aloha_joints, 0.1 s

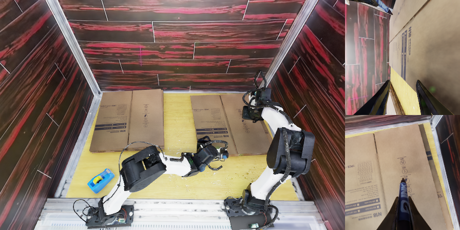R joints -15 99 75 -34 -2 -1, 422 -406 131, 50 -11 -86, -22 -98 -1, 18. L joints -69 125 73 22 -39 58, 300 -165 79, 83 -40 -40, -44 -1 -90, 53. Camera -120 35 874, 61 -3 -79, -6 -100 -1
[-1.200, 2.182, 1.279, 0.378, -0.678, 1.017, 0.57, -0.259, 1.732, 1.303, -0.591, -0.028, -0.025, 0.19]

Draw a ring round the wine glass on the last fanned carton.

[-1.208, 2.215, 1.257, 0.349, -0.650, 1.017, 0.56, -0.243, 1.770, 1.322, -0.572, -0.008, -0.009, 0.00]
